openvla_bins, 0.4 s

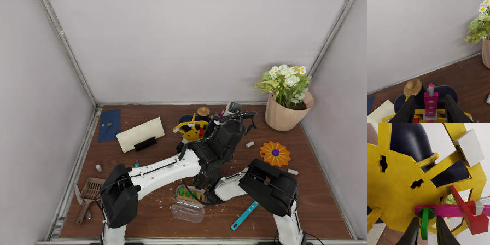R 95 73 877, 17 -76 63, 30 -57 -77, 25. L 134 -19 770, 9 -60 79, 94 32 13, 41. Camera 885, -2 -65 -76

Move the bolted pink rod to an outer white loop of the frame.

128 128 128 128 128 128 68 128 128 128 128 128 128 112
